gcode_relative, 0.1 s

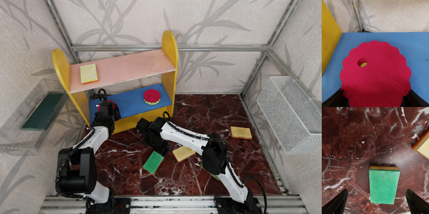R 257 85 78, 7 4 -100, -53 -84 -7, 93. L 446 363 160, 78 31 -54, 35 -94 -2, 79. Camera -116 60 879, 64 0 -77, 0 -100 0

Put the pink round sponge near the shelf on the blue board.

T1 G91 G1 X0.0 Y0.0 Z0.0 A0.0 B0.0 C0.0 S94.0
T2 G91 G1 X0.0 Y0.0 Z0.0 A0.0 B0.0 C0.0 S62.2
